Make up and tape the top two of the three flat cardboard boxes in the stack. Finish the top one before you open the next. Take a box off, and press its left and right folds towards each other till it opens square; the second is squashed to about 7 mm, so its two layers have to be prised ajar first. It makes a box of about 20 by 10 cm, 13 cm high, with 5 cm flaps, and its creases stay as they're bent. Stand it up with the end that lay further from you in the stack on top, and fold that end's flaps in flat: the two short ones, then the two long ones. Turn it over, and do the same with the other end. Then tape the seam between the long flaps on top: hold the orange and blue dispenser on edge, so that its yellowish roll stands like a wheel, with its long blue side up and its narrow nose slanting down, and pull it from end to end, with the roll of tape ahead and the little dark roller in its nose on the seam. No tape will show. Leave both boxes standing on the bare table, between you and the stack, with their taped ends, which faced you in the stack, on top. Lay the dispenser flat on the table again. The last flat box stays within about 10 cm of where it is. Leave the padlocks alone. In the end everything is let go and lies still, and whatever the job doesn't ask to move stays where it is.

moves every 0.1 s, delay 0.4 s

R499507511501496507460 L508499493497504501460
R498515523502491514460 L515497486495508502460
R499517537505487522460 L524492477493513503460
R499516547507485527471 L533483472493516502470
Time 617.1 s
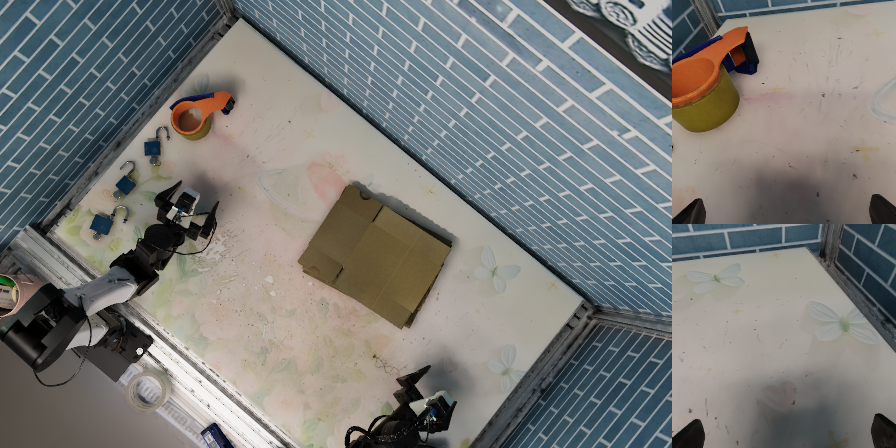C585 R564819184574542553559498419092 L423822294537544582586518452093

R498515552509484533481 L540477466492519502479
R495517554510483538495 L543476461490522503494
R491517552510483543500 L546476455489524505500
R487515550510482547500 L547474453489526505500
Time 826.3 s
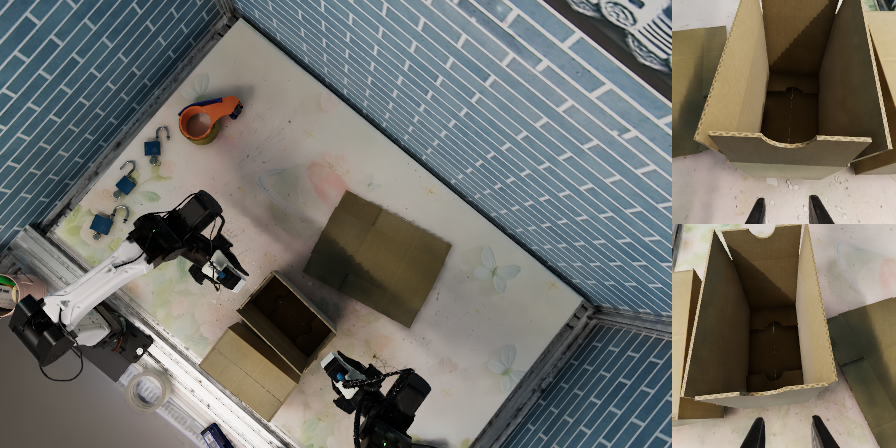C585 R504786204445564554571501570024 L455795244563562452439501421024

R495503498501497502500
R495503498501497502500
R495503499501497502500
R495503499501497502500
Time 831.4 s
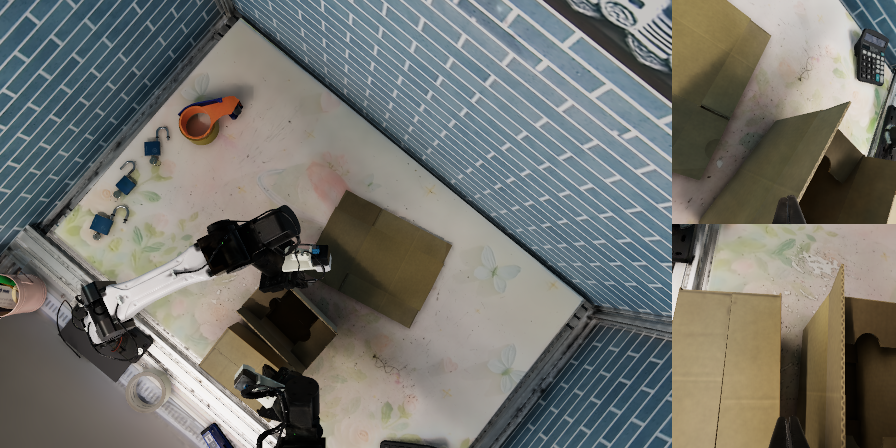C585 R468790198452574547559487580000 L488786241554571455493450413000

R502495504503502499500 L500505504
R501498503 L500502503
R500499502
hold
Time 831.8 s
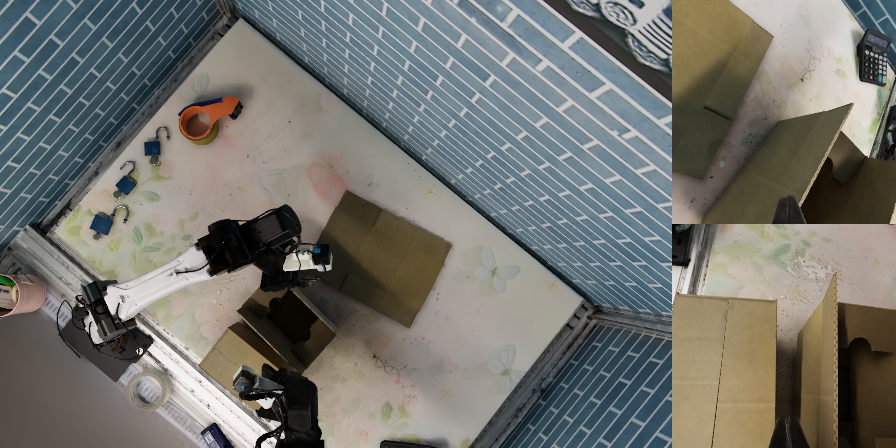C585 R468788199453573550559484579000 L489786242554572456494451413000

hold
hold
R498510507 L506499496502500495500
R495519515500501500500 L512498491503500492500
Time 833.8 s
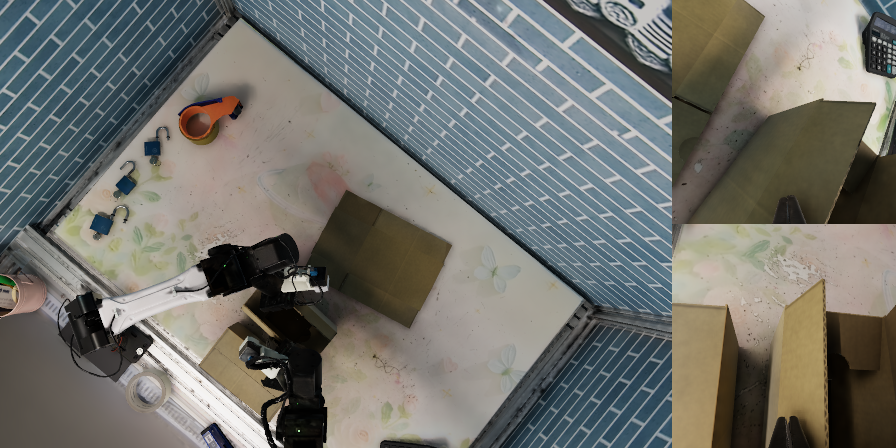C585 R470796212454572551559482579000 L487796231554572457493453412000

R503501501 L496496495
R503501501 L496495495
R503501501 L496495495
R503501501 L496495495
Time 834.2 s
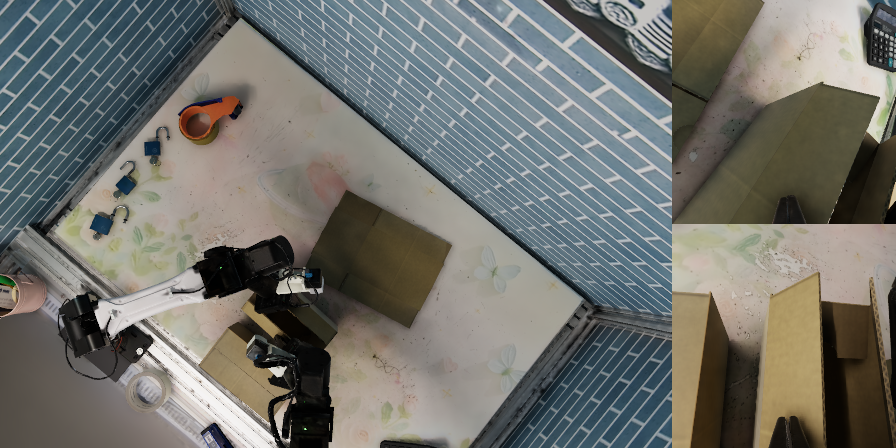C585 R473797213455572552560481578000 L484798230553573457494452413000

R502501501 L498493496
L500493498
L501496499
hold
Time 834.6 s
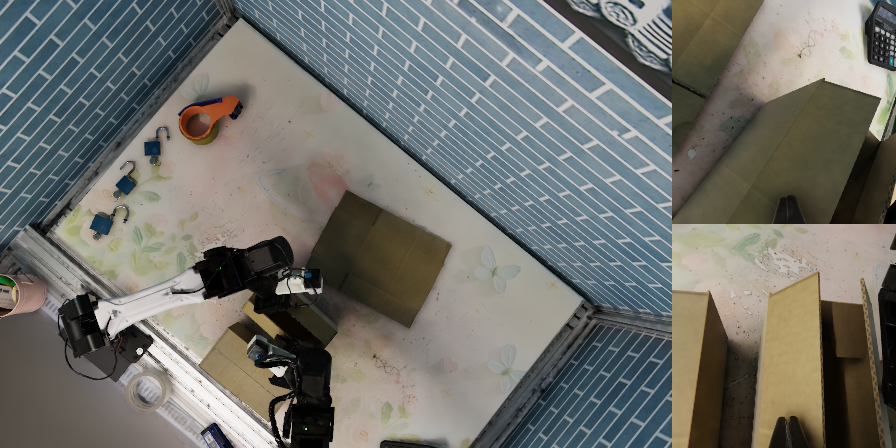C585 R474797213455572552560481578000 L483799230553573456495452413000

hold
hold
hold
hold
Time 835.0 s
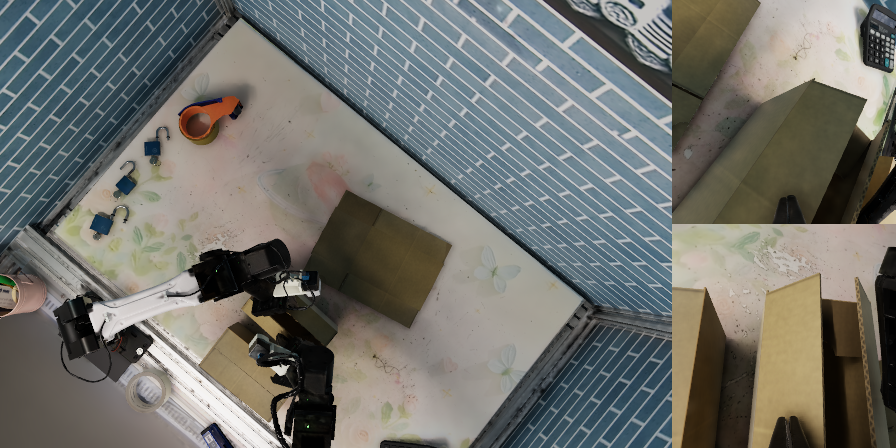C585 R474797213454572552559481578000 L483797229554572457495452413000

hold
hold
R505507502 L498504500
R509513503501500500500 L496507500501500499500
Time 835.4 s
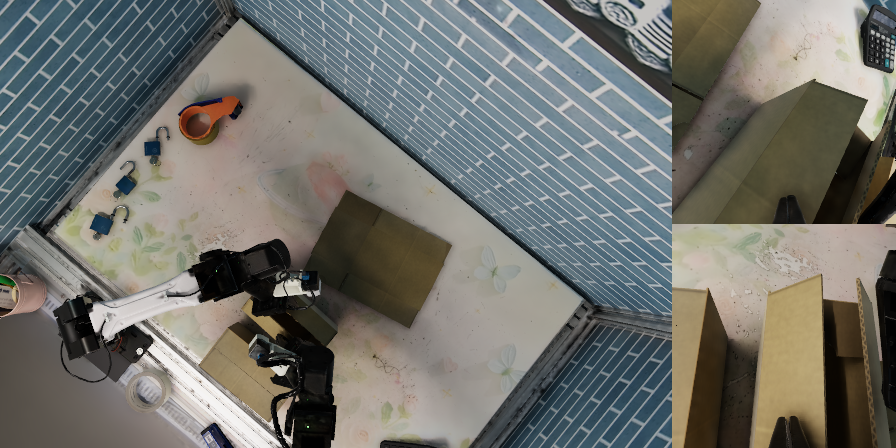C585 R474797213454572552559481579000 L483797229554572457495452413000

R511517504 L494511502501500498500
R509519503 L494511504502501497500
R506523499 L496513506502501497500
R503525497 L497516506
R501522495499500500500 L497520505500500502500
R499517494497500500500 L497523504498500505500
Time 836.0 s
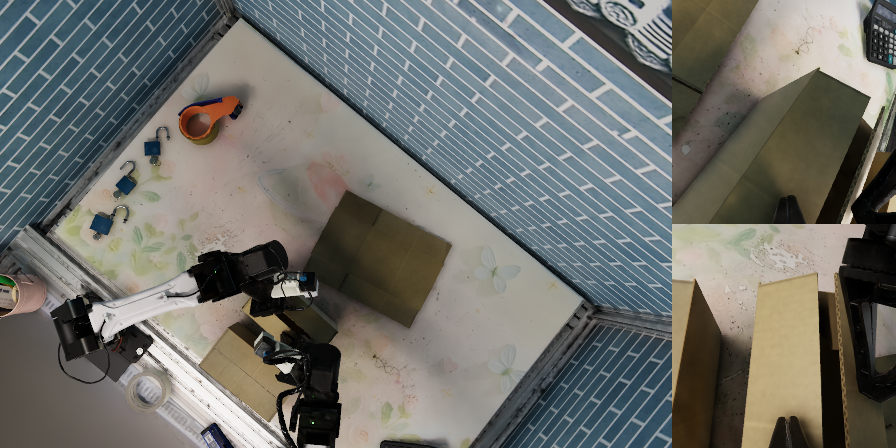C585 R477799214454572552560482578000 L481800228554572457495452413000

R499498490496500499500 L494501503498500506500
R499480486496500499500 L491479502499501505500
R504465483497499499500 L487464506498501503500
R508452483501498499500 L486452511498502500500
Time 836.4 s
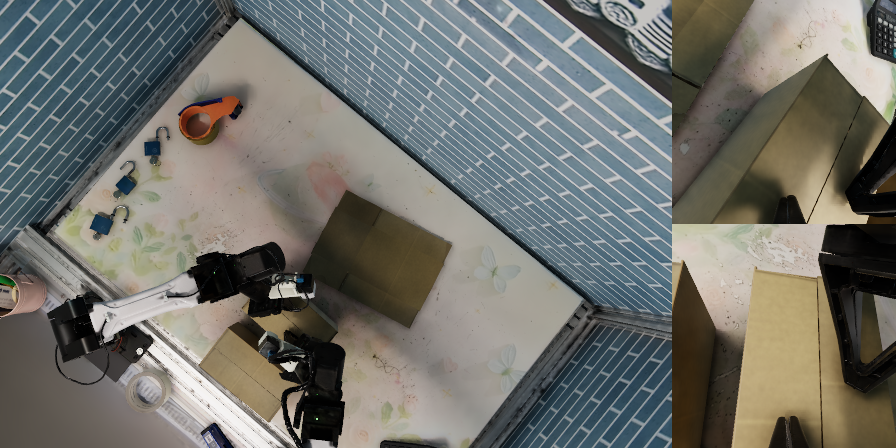C585 R478803214453571553559481578000 L480804228555572457493453412000

R513469481502498501500 L489475537502496502500
R513493477499498504500 L495499560506491505500
R512510476497497506500 L495514573507488507500
R510514478497497507500 L495524578507487508500
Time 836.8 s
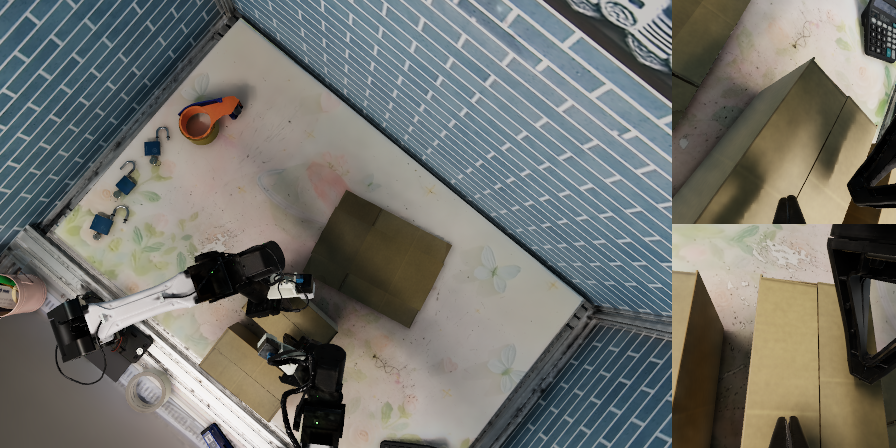C585 R478796213453572552559482579000 L479798229553573457493452412000

R510515480497496507540 L489524577507488509540
R510516482496496508540 L486519576508488508540
R510515482496496508540 L482515576508489507538
R509516481496496509521 L478516575508489507513
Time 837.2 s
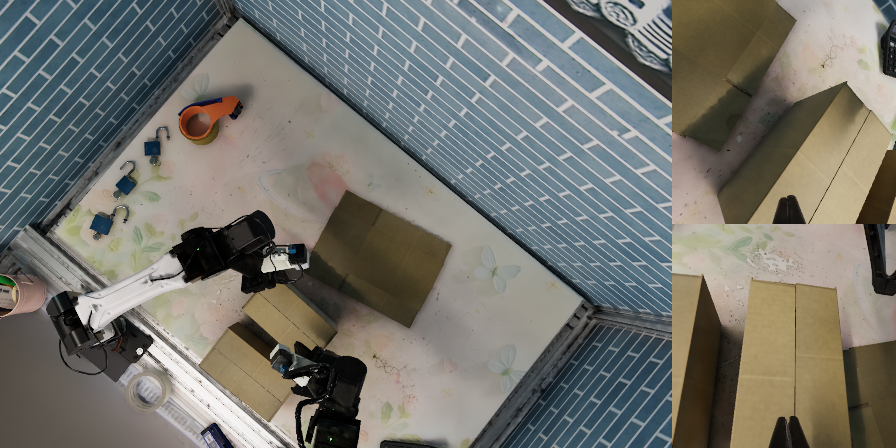C585 R485791209452569554560482578000 L478792246558575467502458409000

R508513480497496509513 L472518574507488508507
R507510480498496509500 L468520573506488509500
R508506482499496508500 L464520572506488509500
R510502485501496508500 L460520571505489510500
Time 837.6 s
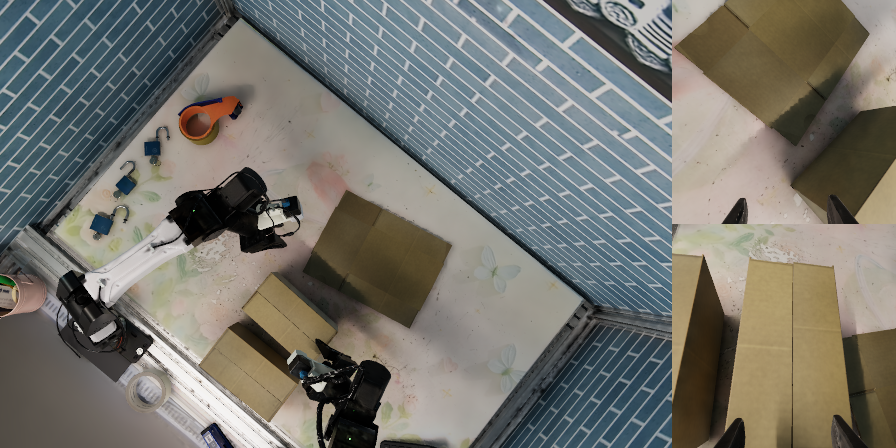C585 R492793206448567553561486578052 L475795271558579483518467407048

R510501485501496508500 L455521568505489510500
R510500486501496508500 L452522566504489510500
R508501484500496508500 L446523562503489511500
R507502483500496509500 L443523561503488511500
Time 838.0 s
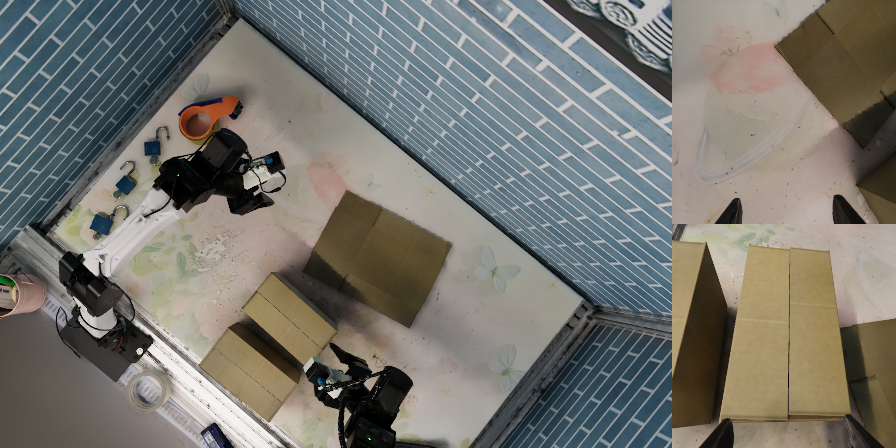C585 R498795203444564553562490578059 L465798294556583498533476409051

R507502483499497509500 L439524558503488511500
R507502483499497510500 L436524555502489511500
R507501483499497510500 L435523551502489511500
R507501484499497510500 L435523549502489511500
